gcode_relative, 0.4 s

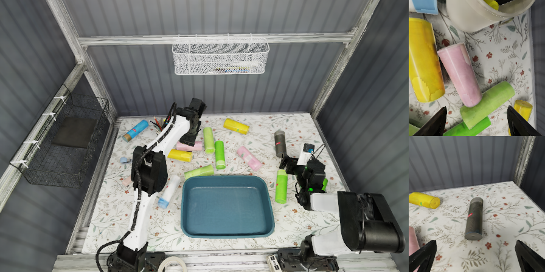R 377 -336 129, 96 -9 -28, -11 -99 -7, 97. L 509 116 122, 40 6 -91, 88 -30 37, 71. Camera -123 50 893, 63 0 -78, -2 -100 -2

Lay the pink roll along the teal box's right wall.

T2 G91 G1 X7.7 Y-13.4 Z-8.7 A-3.8 B1.6 C4.6 S69.9
